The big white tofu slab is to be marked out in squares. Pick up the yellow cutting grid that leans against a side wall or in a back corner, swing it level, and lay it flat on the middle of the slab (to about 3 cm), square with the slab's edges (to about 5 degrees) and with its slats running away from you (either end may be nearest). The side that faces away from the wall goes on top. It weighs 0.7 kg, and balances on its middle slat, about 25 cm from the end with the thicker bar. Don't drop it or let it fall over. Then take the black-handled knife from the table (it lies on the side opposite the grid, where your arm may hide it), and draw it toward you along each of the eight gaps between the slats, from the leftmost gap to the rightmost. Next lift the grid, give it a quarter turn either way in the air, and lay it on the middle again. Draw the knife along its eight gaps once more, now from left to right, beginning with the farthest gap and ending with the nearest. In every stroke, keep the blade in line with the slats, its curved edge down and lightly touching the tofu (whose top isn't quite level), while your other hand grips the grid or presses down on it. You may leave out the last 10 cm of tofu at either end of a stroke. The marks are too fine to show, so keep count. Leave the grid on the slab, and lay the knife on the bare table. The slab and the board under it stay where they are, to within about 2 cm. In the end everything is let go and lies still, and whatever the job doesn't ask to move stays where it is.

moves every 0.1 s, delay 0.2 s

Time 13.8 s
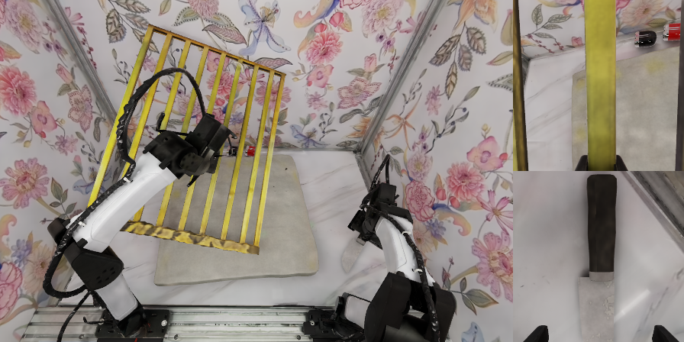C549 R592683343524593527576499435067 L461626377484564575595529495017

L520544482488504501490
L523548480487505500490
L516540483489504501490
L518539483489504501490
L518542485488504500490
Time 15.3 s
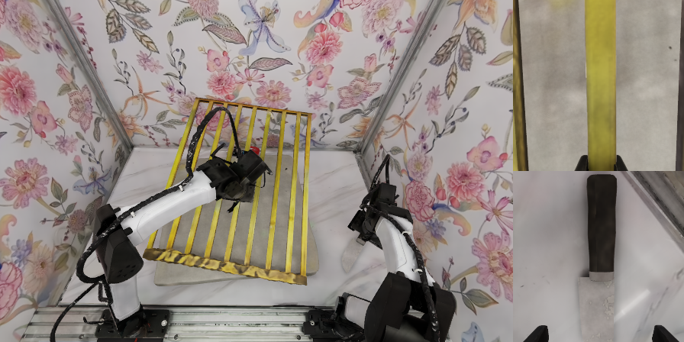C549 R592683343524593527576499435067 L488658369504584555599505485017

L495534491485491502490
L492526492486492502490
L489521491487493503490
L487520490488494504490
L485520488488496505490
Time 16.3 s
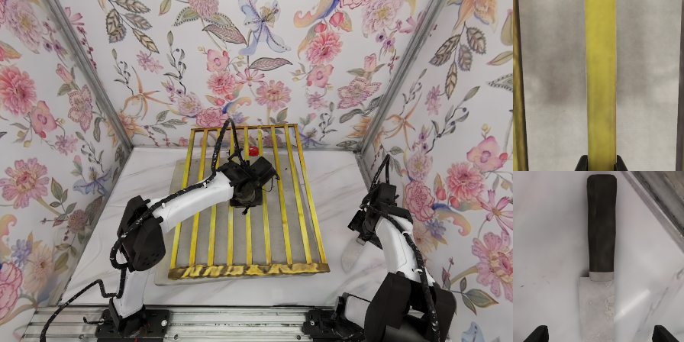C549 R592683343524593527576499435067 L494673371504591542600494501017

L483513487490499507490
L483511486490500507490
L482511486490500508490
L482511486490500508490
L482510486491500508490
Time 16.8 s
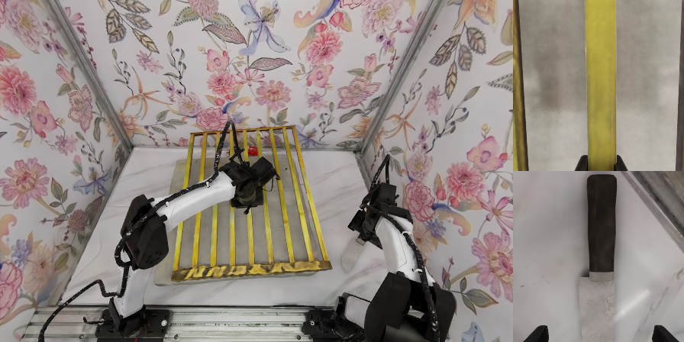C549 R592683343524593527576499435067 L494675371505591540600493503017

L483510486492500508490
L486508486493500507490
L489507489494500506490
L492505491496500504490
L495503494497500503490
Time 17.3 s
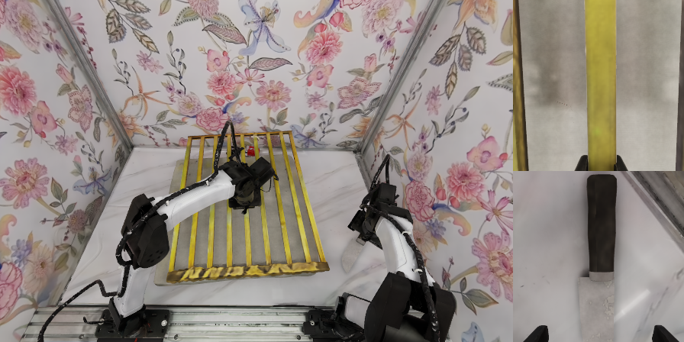C549 R592683343524593527576499435067 L491676369501593536600497504017

L497501497
hold
hold
hold
hold
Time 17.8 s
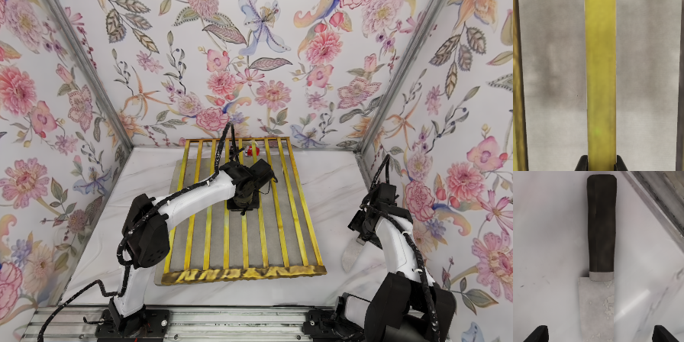C549 R592683343524593527576499435067 L490678368498595532600501504017

L499504495501500500490
L497507490
L495513484502500500490
L493513480503500500490
L496500485505500498490
L499495491505501498490
L498498494504501499490
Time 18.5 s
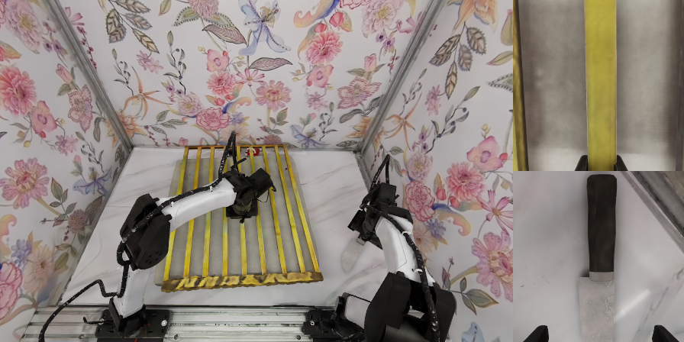C549 R592683343524593527576499435067 L488686364496595531600503505017

L498498497504500499490
L497500497504500499490
L495501496503500500490
L495502496
L494500495
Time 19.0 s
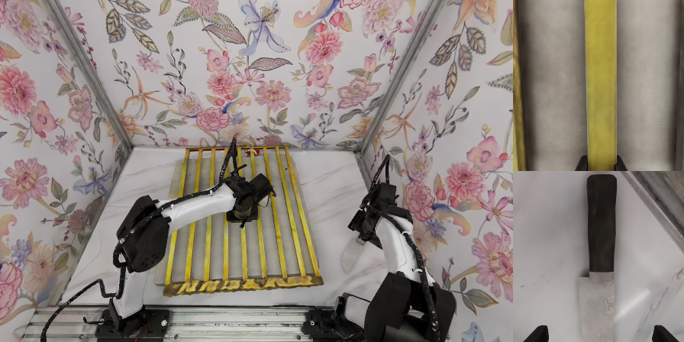C549 R592683343524593527576499435067 L489688363498594533600501505017

L494501494
L493503494
L493505494
L493506495
L493506495
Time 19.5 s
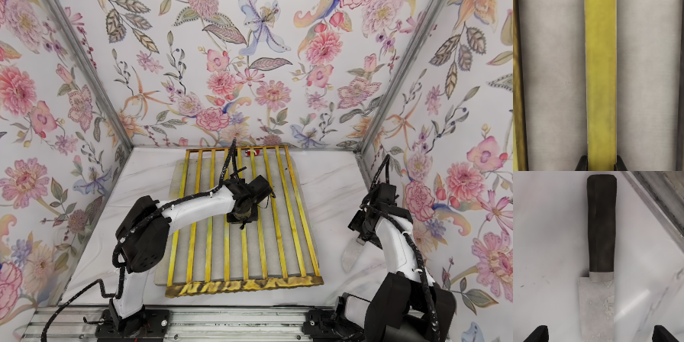C549 R592683343524593527576499435067 L489689364499594534600499506017

L493506495
L493506495
L494506495
L494506495
L493506495500501503490
L494505495499501503490
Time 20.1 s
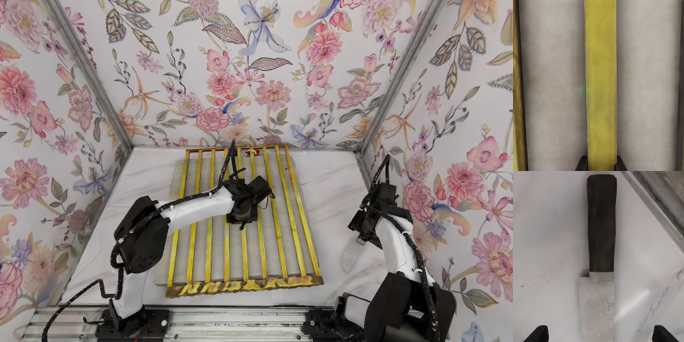C549 R592683343524593527576499435067 L489689364500594535600498506017

L494506495498501503490
L494505495498501503490
L494506495498501503490
L495505495498501503490
L495505495497501503490
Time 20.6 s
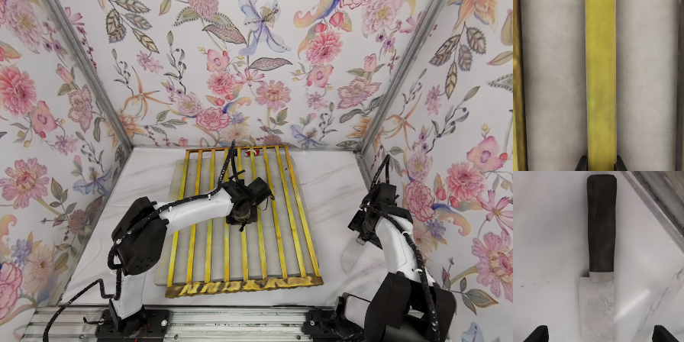C549 R592683343524593527576499435067 L489689363500593537600498505017

L495505495497501503490
L495505496497500503490
L496505496497501503523
L496505496497501503523
L497504496498500502519
L502505497
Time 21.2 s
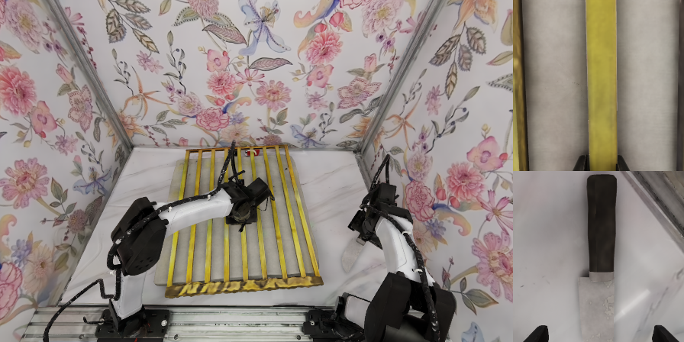C549 R592683343524593527576499435067 L488689363499593538600499505028

L502505497
L502504498
R502506502 L502498495
R504512504 L502493493
R508526508 L502481489498500499506
R510539510 L503470485498500499506
R507533508 L504471488
R507529512501498500494 L507467494502499495500
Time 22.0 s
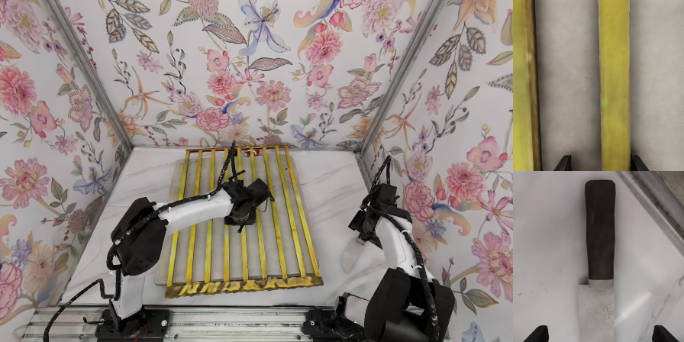C549 R594686344525593527575499434067 L486689361495593535600503504042

R508525515503498500494 L507466499503498494500
R507526513 L509466502504498493500
R505526510 L510470504505498493500
R503522509 L509475505505499493500
R503519509 L509477506506499493500
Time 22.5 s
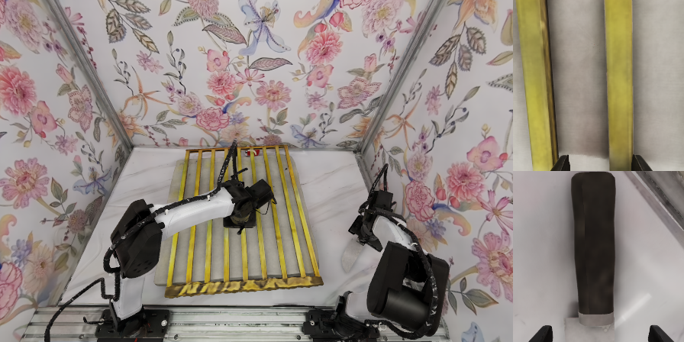C549 R597697347525593525574498433062 L486685357492595531600507503044

R502518506 L510478508506499492500
R500515504 L511478508506499492500
R500513503500498501495 L511478508506499492500
R499514502500498501495 L510480507505499493500
R499515502 L508486506504499494500
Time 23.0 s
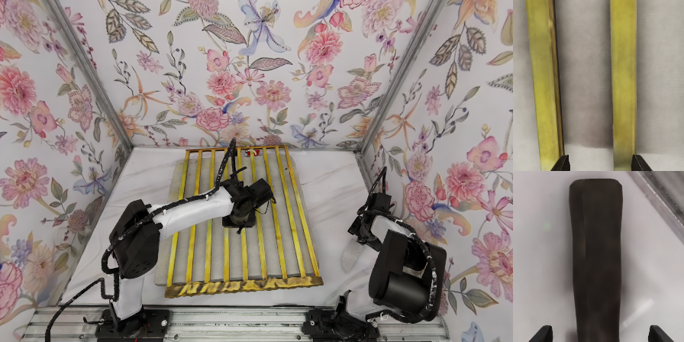C549 R599702349526593527575499433061 L485683356492595531600507503044

R499516501 L505494504503499497500
R499514500 L503501502
R498511499 L502503501
R497509499 L501503501
R496508498498498502500 L500503501
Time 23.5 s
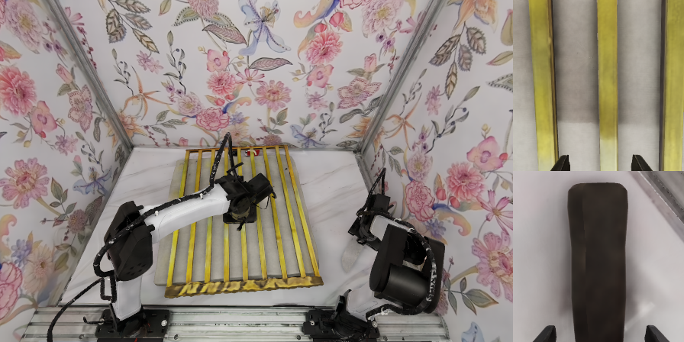C549 R600705351526593528575499434057 L488678358498593535600501505044

R496508497498498502500 L499503501
R496508497498499502500 L499503501
R497507497 L499503500
R497505498 L499503500
R498502499 L499503500
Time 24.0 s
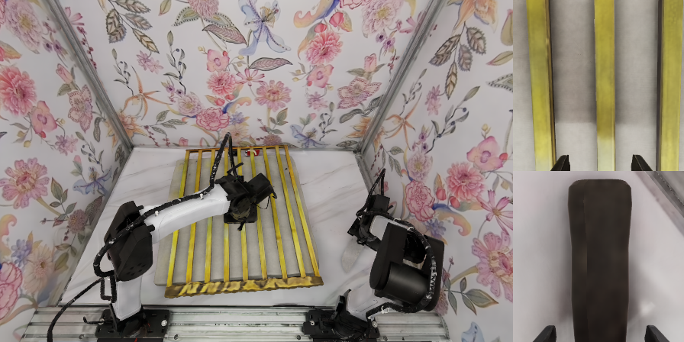C549 R600706350525593527575499434057 L488678358498593536600500505044

L499503500
L499503500
L499503500
L499503500
L499503500
L499503500
L500502500
L500502500
hold
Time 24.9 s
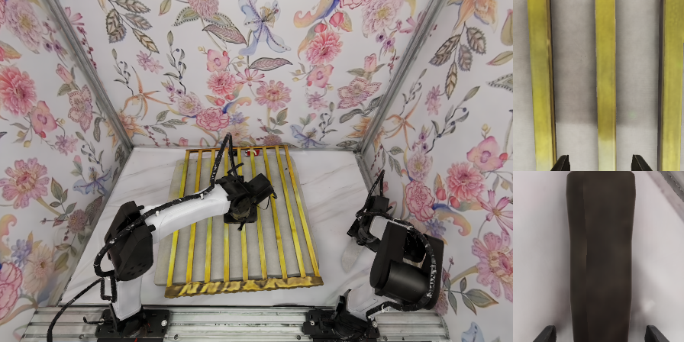C549 R599707350524593527575499434057 L488679358498593536600501505044

hold
hold
hold
R501500500500500500460
R500500500500500500460
R500500500500500500462
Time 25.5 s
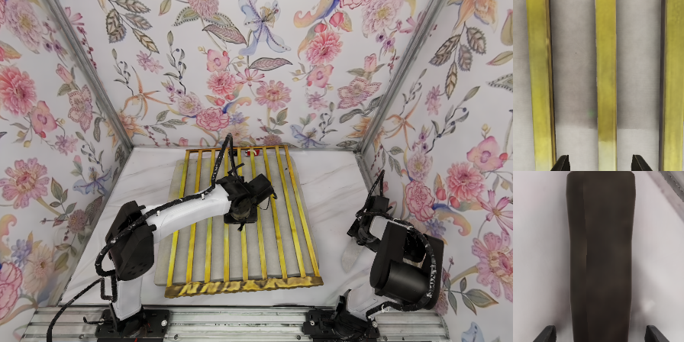C549 R599707350524593527575499434048 L488679358497593536600501505044

R500500500500499500470
R501500500500500500470
R500500500500500500470
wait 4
R497493495497499502490
R494486489495499503490
R490472492496496504490 L500498500500501499500
R489459497499494504490 L500497501500502499500
